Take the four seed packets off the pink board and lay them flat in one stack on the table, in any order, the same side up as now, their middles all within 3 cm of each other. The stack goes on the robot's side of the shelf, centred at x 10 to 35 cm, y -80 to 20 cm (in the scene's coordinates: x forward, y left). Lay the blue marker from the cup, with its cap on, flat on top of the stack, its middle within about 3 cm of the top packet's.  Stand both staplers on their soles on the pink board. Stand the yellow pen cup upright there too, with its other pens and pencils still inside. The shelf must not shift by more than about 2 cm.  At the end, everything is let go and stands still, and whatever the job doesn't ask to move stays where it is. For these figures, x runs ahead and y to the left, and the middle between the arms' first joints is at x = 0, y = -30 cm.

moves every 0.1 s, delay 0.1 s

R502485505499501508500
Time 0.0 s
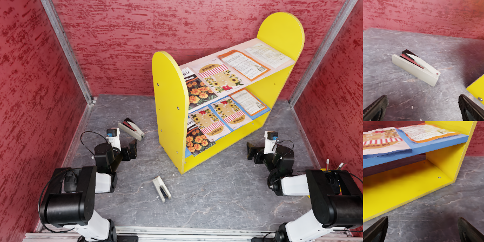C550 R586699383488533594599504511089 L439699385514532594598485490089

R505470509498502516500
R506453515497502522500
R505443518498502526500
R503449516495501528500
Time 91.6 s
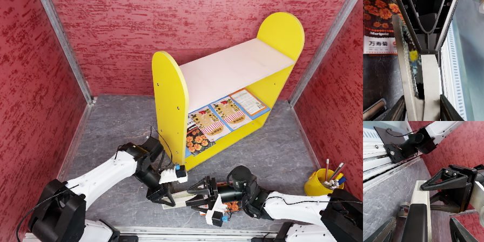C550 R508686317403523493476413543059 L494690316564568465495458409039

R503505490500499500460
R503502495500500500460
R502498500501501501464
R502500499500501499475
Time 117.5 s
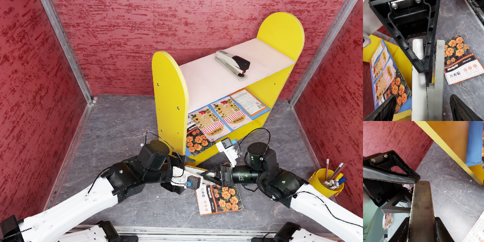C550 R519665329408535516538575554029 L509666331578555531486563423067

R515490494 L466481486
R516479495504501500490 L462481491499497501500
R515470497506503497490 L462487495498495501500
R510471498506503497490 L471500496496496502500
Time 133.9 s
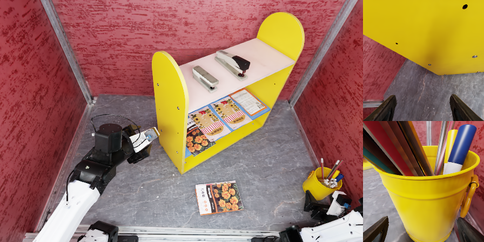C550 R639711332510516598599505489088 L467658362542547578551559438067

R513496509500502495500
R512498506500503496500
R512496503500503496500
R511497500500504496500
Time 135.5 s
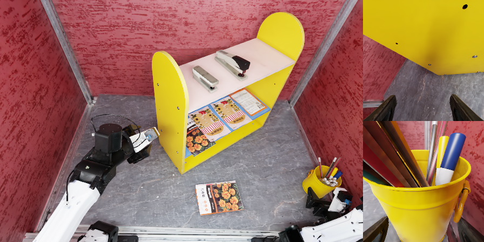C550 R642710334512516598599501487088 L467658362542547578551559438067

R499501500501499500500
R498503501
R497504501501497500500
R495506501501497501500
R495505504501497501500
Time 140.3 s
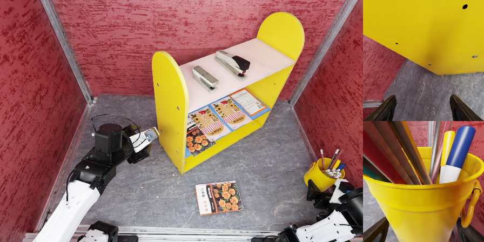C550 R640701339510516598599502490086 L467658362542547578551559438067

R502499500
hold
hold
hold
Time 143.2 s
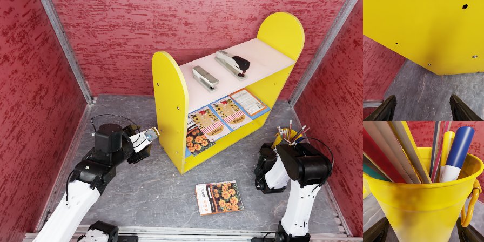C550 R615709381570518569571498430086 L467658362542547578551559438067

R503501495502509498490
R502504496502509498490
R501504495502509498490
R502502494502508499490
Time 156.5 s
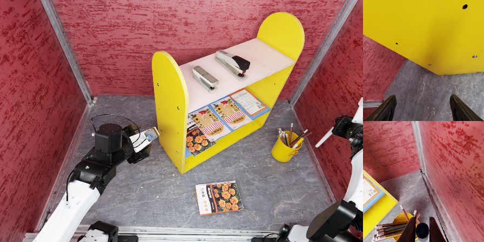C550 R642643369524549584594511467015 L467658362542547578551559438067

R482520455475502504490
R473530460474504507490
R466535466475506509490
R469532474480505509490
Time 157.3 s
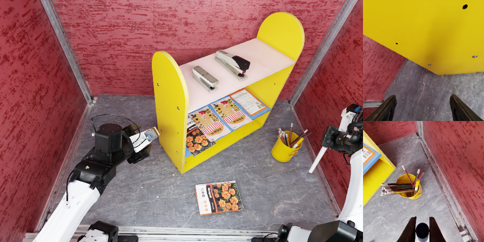C550 R623652356520577561592506462015 L467658362542547578551559438067

R477533481485511510490
R474534482485511510490
R466538482483511511490
R475533483485510510490
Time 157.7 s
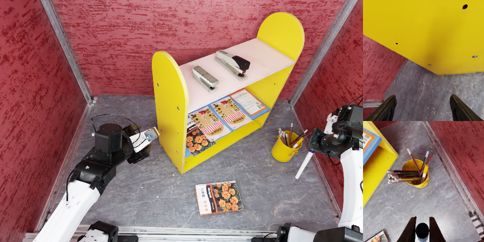C550 R613659353517584551590509457015 L467658362542547578551559438067

R477532482485511509490
R475534482484512509490
R466540483481511511490
R476535484483510509490
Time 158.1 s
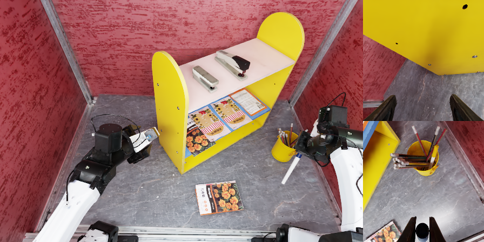C550 R603664351512590543587511452015 L467658362542547578551559438067

R477535483483511508490
R475535481482512508490
R467538481481511509490
R477533482483510507490
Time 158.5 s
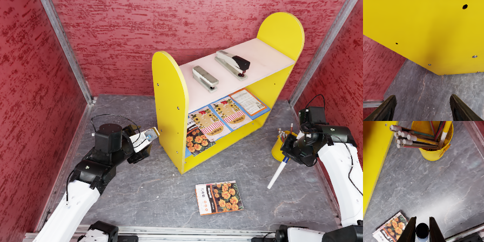C550 R594671350506595532583513446015 L467658362542547578551559438067

R476533481482511507490
R473532481482511508490
R465537480480510510490
R474532480482509508490
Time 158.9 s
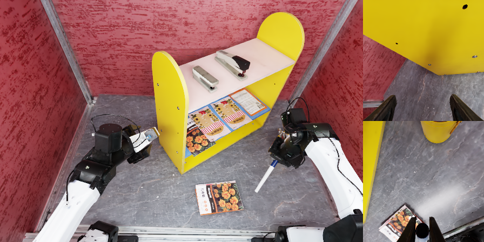C550 R585678348501598521580512441015 L467658362542547578551559438067

R474531479482510508490
R471530479482510508490
R464535478479510509490
R473530480482509507490
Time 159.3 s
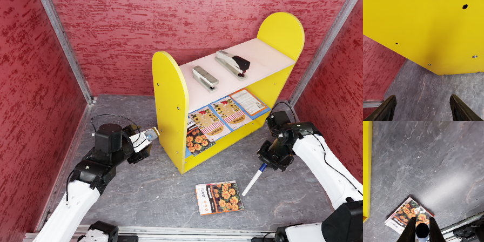C550 R575684346494599510576511436015 L467658362542547578551559438067

R473529481482510507490
R471529481483510508490
R465533480480510509490
R474529481482508506490
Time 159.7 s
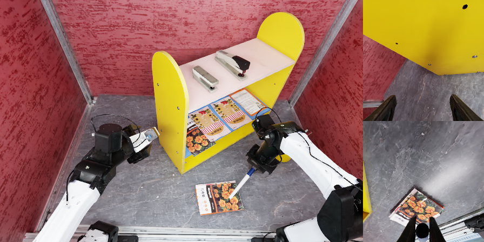C550 R565691345487599500571510431015 L467658362542547578551559438067

R475530482483508506490
R475531481484508506490
R477532481484508505490
R483533482485507504490
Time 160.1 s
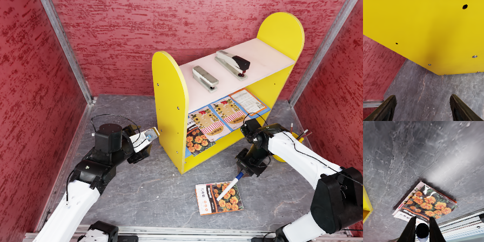C550 R557698343480598491568508427015 L467658362542547578551559438067

R490531485487506503490
R494530485489505502490
R497524485490504501490
R499522485491503500490
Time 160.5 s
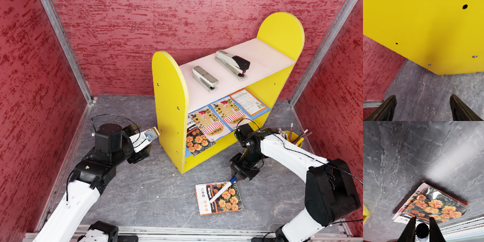C550 R554705342476596488565507425015 L467658362542547578551559438067

R501520486492503499490
R502521485491503498490
R503521484491502498490
R504520484491502498490
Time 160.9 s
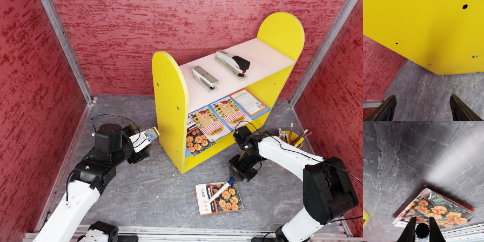C550 R553708343475596489565508424015 L467658362542547578551559438067

R505520483491502498490
R505519483491502498490
R505516483491502498490
R505514483490502498490
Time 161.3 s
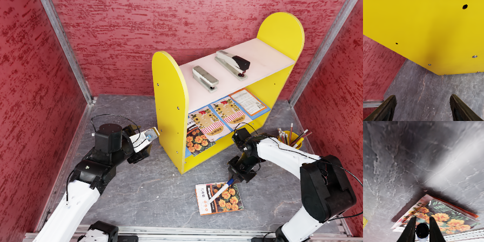C550 R553710343475596489565508424015 L467658362542547578551559438067

R505511482490502498490
R505511482490502498490
R505510482490502498490
R505510482491502498490
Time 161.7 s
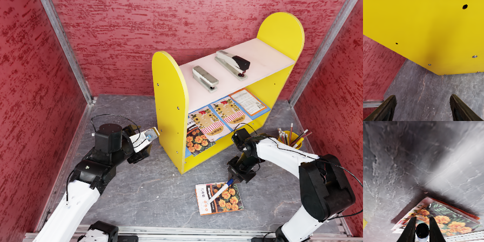C550 R553711343475596489565508424015 L467658362542547578551559438067

R505509483491502498490
R504505486493502498490
R503501492496501499490
R502500496
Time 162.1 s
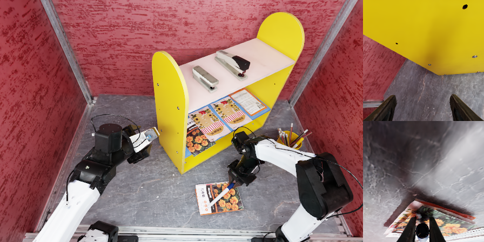C550 R553713340476595483563502423015 L467658362542547578551559438067

R501500497
hold
hold
hold
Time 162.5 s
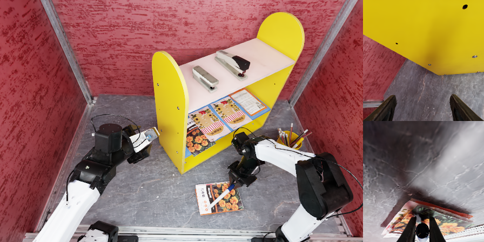C550 R554714339476595481563501423015 L467658362542547578551559438067

hold
R500499501500500500519
R500499501501500500519
R500499501501500500517
hold
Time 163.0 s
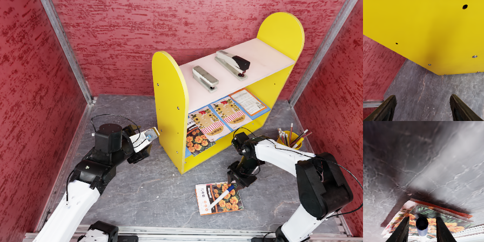C550 R554713339476595481563500423033 L467658362542547578551559438067

hold
hold
R501482502
R503465502502499499500
R510460507508497497515
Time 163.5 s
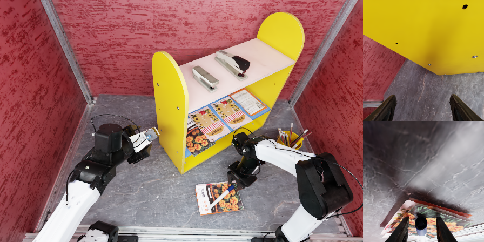C550 R554711338477595480563499423034 L467658362542547578551559438067

R518464511514494495515
R529480511518492492521
R536491513520490489514
R540499516523489487522
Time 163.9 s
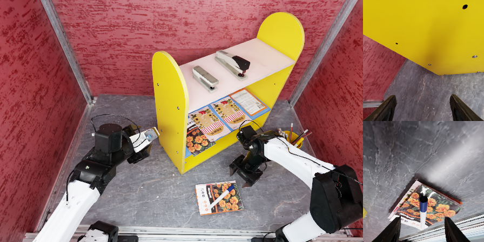C550 R559702340480598494567509426061 L467658362542547578551559438067

R540500520525488487515
R538499525528487487519
R538497529529487487512
R537496531529486487506
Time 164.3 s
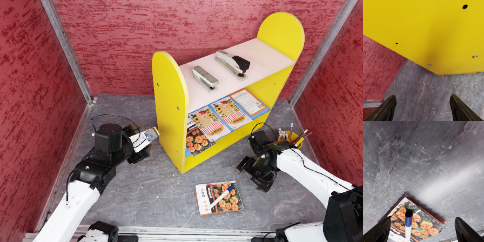C550 R570703341491599512575515436087 L467658362542547578551559438067

R537495532530486486500
R536493533530486486500
R536492533531486486500
R536489535532486486500
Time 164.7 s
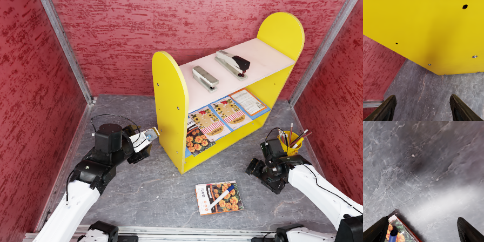C550 R581705344498594534583521448087 L467658362542547578551559438067

R535488535532486486500
R534485536532486485500
R533483537533485485500
R532481537533484486500
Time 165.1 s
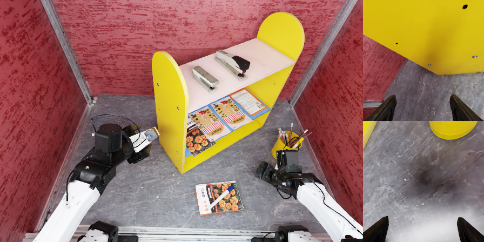C550 R593707348504583555590521461087 L467658362542547578551559438067

R531479537534483486500
R529475538535483486500
R528472538536482485500
R528470538537481484500
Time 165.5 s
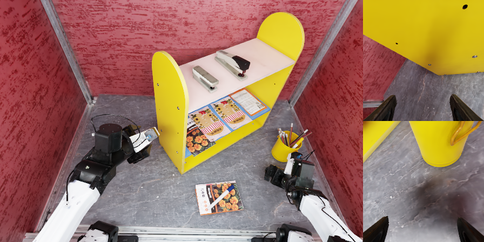C550 R604709352505569572594521473087 L467658362542547578551559438067

R528468537537481483500
R526465535537482482500
R522461533536483482500
R519458530534484482500
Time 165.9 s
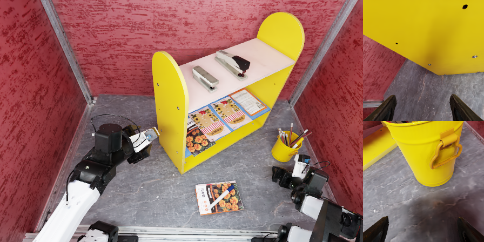C550 R613711357501552585597519487087 L467658362542547578551559438067

R512459524528487484500
R510461520525489485500
R509466517522491486500
R511473513519493488500
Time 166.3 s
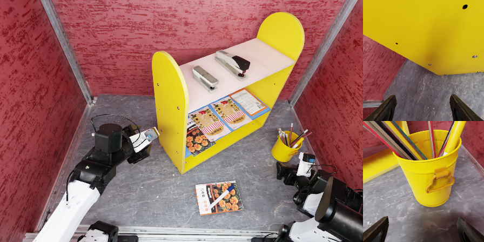C550 R617707362497537593599514498087 L467658362542547578551559438067

R511475512518493488500
R511474512518494488500
R511475512517494488500
R512474512516494488500
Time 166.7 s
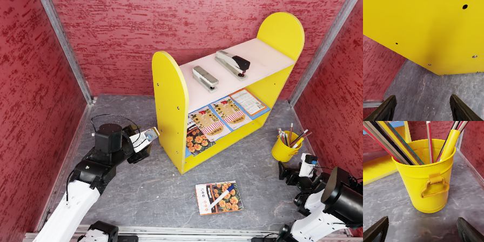C550 R619707363494530595599511503087 L467658362542547578551559438067

R510474511515496489500
R507477509512497490500
R504481507509497492500
R504483506508498493500
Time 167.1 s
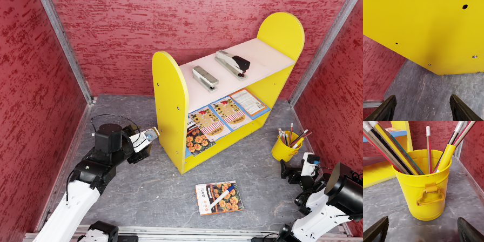C550 R621705364493524597600507505087 L467658362542547578551559438067

R504484506507498493500
R505485505507499493500
R505488504506499494500
R503492503504500496500
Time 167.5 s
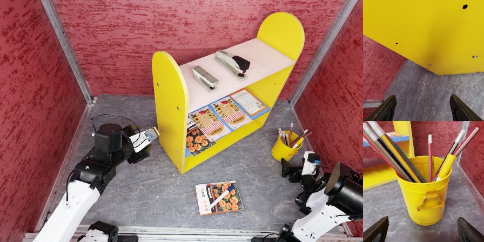C550 R621702366493520598600503507087 L467658362542547578551559438067

R502495502502500498500
R500497501
hold
hold
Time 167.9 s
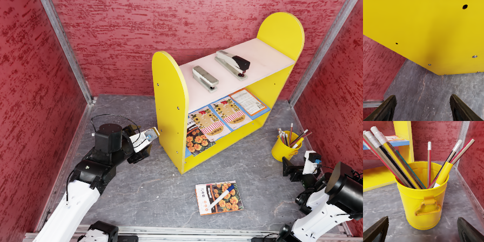C550 R622701366493518598600501507087 L467658362542547578551559438067

hold
R500509508500497500500
R501517515500495500500
R501517515500495500500
R498513515500495500500
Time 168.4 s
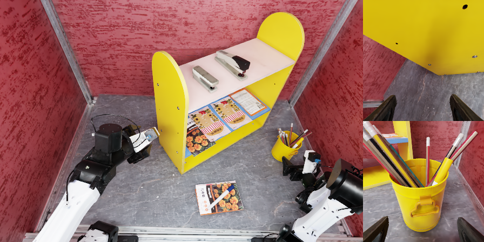C550 R624706369491519598600502509087 L467658362542547578551559438067

R494507515501495499500
R494508514501496499500
R494508513
R495506511
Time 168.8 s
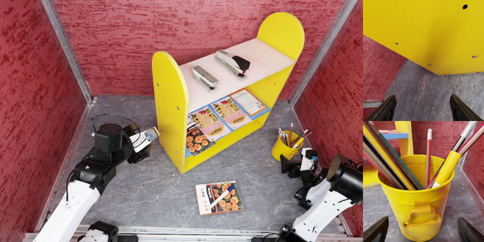C550 R623707373487518598599501513087 L467658362542547578551559438067

R496504512
R498504508
R499506507
R499506507
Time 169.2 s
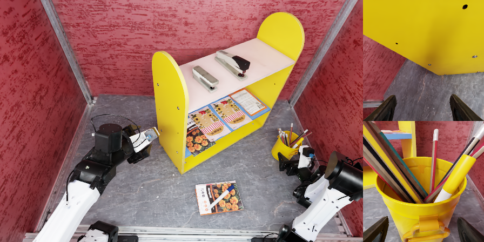C550 R622707376485517597599499515087 L467658362542547578551559438067

R499507509
R498507509498501502500
R499508506498501503500
R500507504497502503500
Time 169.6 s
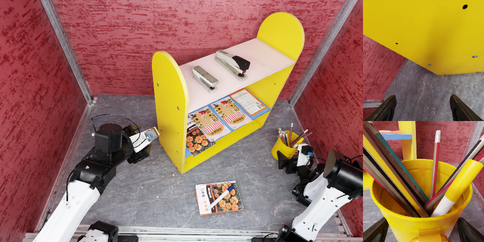C550 R621707379485516598599498516087 L467658362542547578551559438067

R500508502497502503500
R500507501497502503500
R501507501497502503500
R500507501497502503500
R500507501497502503500
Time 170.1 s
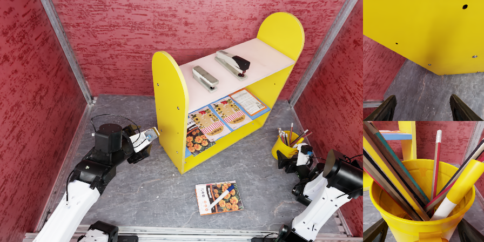C550 R621707379485516598599498515087 L467658362542547578551559438067

R501506500498501502500
R500506499498501502500
R500506499
R500503499
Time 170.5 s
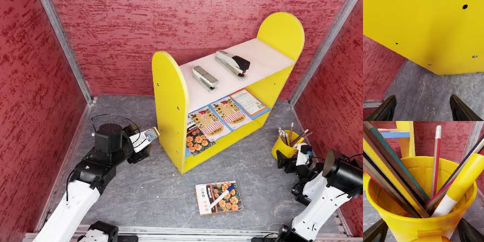C550 R621708379486518597599501514087 L467658362542547578551559438067

hold
hold
hold
R499499499500499500460
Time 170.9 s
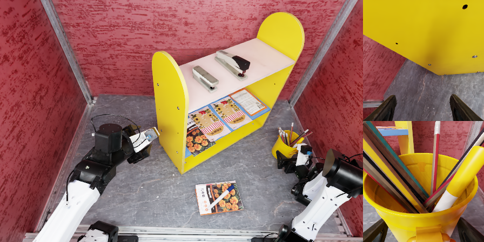C550 R622709379486518597599501514087 L467658362542547578551559438067

R499499499500499500460
R500499499500500499460
R500499500500500499460
R500499500500500499460
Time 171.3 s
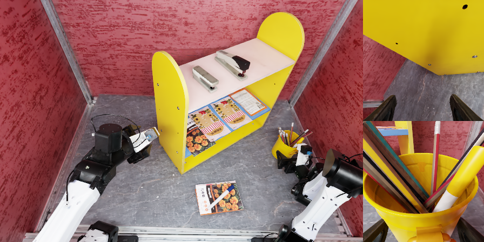C550 R622709379486518597599501514086 L467658362542547578551559438067

R500483500
R501467500
R501452500
R501442502503500498490
